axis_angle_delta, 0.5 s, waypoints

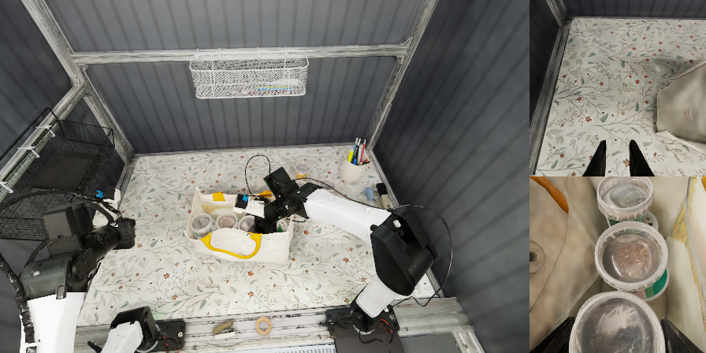R 259 8 150, 1 73 -68, 100 -8 -6, 69. L 225 322 262, 75 0 -66, 0 -100 0, 21. Camera -115 -22 825, 64 -4 -76, -7 -100 -1

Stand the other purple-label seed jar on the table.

right position: 0.0 -2.0 3.9; rotation: -0.23 -0.43 -0.88 0.6; gripper: 6.3
left position: 0.0 0.0 0.0; rotation: 0.20 0.56 0.81 0.2; gripper: 2.1
